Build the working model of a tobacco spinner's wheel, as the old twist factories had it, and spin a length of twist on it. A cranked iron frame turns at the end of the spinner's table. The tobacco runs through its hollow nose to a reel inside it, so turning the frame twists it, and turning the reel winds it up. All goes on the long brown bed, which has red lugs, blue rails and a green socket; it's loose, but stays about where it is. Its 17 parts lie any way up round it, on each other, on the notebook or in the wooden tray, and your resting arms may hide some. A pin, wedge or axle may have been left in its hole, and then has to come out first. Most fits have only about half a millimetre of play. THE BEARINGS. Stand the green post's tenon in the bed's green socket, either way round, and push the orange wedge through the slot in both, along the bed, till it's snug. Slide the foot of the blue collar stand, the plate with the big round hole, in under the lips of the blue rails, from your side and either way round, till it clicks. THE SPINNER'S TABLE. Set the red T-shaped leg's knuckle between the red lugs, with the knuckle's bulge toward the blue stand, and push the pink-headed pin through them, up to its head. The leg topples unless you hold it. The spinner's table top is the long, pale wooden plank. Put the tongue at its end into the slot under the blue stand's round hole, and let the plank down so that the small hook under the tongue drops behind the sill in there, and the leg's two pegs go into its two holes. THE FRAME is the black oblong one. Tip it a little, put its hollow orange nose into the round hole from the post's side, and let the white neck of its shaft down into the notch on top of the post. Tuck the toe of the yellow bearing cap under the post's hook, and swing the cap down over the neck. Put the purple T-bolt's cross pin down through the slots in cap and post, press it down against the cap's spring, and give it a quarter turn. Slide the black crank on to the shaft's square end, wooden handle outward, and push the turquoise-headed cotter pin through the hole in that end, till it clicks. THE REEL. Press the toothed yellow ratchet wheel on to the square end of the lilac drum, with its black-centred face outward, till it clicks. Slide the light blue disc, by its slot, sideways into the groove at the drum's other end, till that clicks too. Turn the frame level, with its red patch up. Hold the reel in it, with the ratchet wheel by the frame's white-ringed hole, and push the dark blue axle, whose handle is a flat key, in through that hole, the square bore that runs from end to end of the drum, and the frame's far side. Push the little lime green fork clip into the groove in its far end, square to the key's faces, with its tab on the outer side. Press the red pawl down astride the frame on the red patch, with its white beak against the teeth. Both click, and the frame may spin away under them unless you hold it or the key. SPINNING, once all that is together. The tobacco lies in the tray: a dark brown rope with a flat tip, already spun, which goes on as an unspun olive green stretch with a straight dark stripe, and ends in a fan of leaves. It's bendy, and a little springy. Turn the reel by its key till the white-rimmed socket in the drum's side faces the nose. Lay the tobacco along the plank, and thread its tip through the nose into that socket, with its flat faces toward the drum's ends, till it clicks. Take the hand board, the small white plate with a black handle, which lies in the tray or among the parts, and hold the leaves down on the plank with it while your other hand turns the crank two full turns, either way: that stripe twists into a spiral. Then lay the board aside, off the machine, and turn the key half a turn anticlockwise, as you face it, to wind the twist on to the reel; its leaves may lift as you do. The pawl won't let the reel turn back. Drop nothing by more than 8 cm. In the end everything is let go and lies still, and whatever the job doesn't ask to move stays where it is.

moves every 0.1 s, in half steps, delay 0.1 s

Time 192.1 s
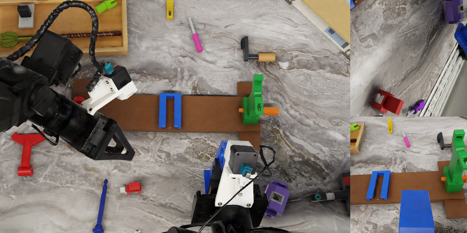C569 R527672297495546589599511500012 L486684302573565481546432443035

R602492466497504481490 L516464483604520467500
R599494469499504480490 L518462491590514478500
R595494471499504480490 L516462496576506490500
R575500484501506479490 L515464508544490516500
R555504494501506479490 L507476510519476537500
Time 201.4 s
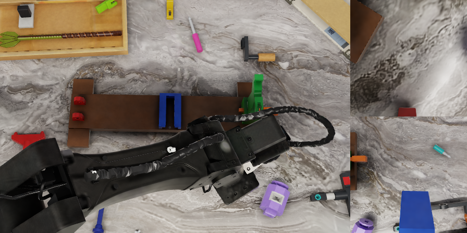C569 R579655306502587549600500496012 L533704300524596511550498413013

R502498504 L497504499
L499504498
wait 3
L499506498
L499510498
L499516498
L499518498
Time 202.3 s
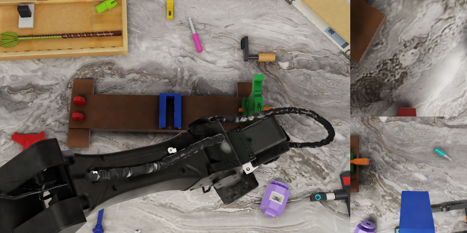C569 R579655306502587549600500495012 L533705300523597512550499413013

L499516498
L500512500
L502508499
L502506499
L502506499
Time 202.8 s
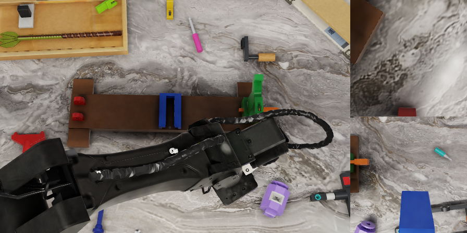C569 R579655306502587549600500495012 L533706300523597512550499413013

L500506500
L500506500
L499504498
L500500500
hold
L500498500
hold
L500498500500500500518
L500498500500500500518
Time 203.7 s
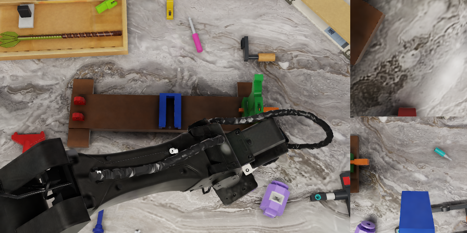C569 R579655306502587549600500495012 L533706300523597512550499413014

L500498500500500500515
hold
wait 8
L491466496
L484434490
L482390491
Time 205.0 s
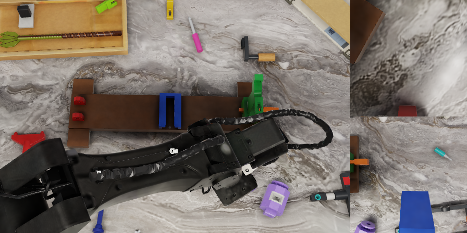C569 R579655306502587549600500495012 L531707299521597511550499414030

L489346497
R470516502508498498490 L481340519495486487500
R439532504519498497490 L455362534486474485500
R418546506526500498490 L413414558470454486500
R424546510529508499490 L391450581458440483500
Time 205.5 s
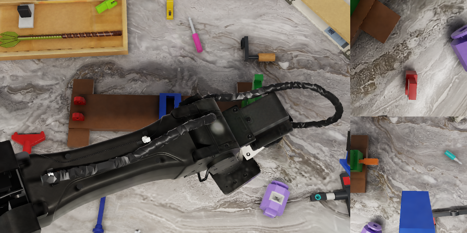C569 R571658306499585552600500501012 L529686302525596510555495417030

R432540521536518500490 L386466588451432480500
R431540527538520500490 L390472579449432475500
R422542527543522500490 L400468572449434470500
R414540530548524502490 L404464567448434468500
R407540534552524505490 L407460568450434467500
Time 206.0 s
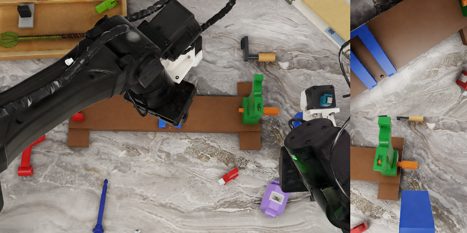C569 R552669305497576565600497507011 L505684324533594497584469455030

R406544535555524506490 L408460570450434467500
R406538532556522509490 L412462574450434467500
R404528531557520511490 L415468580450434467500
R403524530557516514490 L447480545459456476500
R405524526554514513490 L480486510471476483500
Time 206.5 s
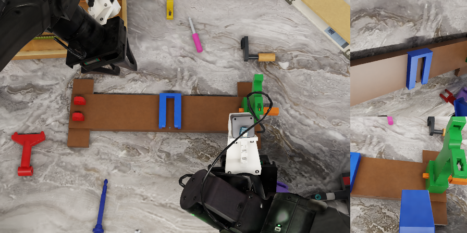C569 R530683308502558581600491504011 L483680344551586493586449507030

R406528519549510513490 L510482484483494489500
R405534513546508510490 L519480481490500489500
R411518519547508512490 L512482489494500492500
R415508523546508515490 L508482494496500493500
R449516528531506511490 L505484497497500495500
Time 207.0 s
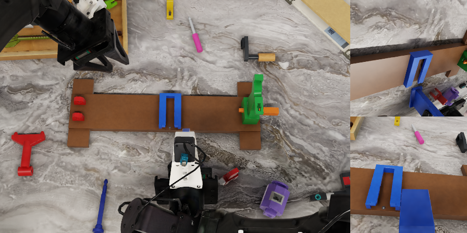C569 R508693312503533594600494499011 L481679344556582489583447517030

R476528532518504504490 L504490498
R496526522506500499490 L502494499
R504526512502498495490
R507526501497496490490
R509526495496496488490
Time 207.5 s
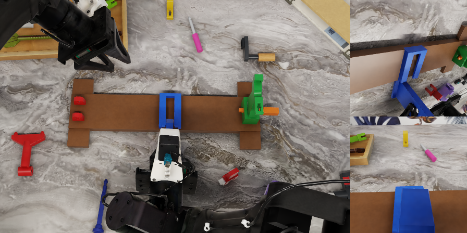C569 R504693316504524597600501496011 L482678343557581488582445518030

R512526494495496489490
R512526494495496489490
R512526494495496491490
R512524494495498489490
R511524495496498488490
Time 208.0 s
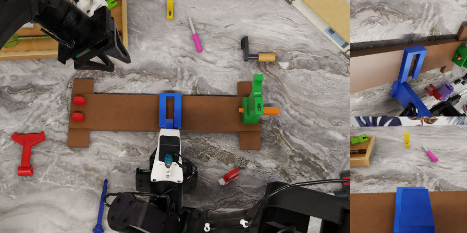C569 R504693316503523597600502497011 L482678343557581488582445518030

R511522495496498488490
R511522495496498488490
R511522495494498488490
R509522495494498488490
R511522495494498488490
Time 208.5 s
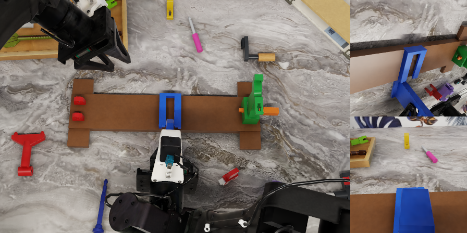C569 R504693316503522597600503497011 L482678343557581488582445518030

R505512497496500493517
R503502501499500498517
R503502501500500500515
R501486502505504504500
R497480504506504508500
R498478505506504508500
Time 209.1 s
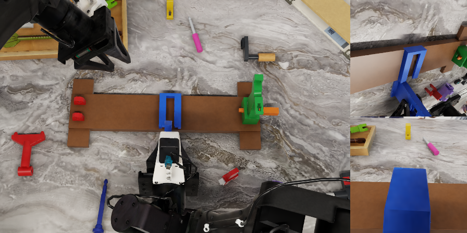C569 R504697316501526597600498499028 L482678343557581488582445518030

R498478505506504508500
R500480504506506508500
R500480504505506506500
R502482504505504506500
R499482503505504504500
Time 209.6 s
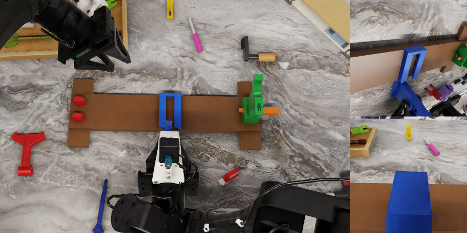C569 R504697316501526597600499499028 L482678343557581488582445518030

R499484503505504504500
R501486502
R498488501
R496490502
R496492500
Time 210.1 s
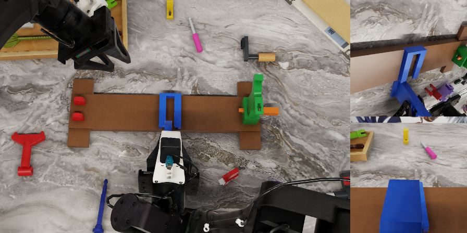C569 R505695316503524597600500497028 L482678343557581488582445518030

R497494499
hold
hold
hold
hold
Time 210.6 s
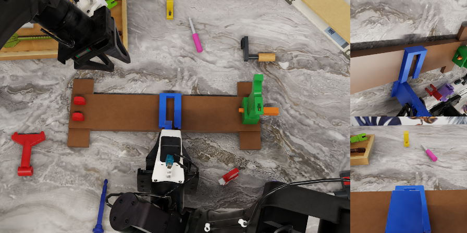C569 R504694316503523597600502497028 L482678343557581488582445518030

R498514496
R499522494497502499500
R499528494
R499528494
R503536492496500493500
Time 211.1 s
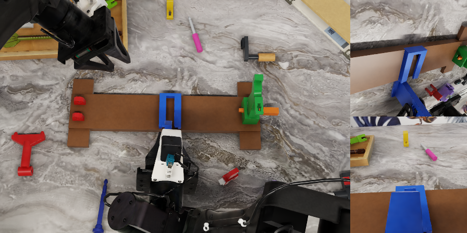C569 R504694316504524597600504495028 L482678343557581488582445518030

R502538490495500491500
R501540488495500491500
R499540489495500491500
R501540488495500491500
R503534492496500493500
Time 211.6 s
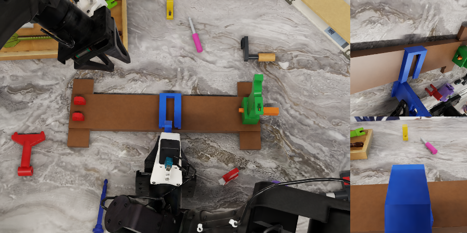C569 R504698315504525597600503495028 L482678343557581488582445518030

R503528492496500493500
R504522494499500494500
R504522494498500492500
R504522494498498492500
R504522494498498492500
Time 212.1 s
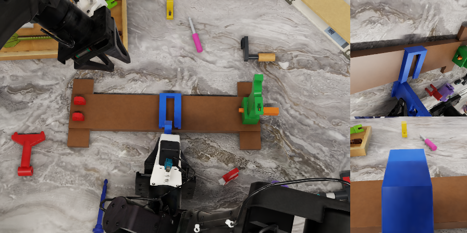C569 R504699315505526596600503494028 L482678343557581488582445518030

R502518495499498494500
R503512496
R502506499
hold
hold
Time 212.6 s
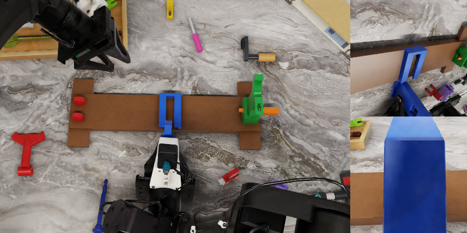C569 R504701314505526596600501495028 L482678343557581488582445518030

R504502500
R504502500
R504502500
hold
hold
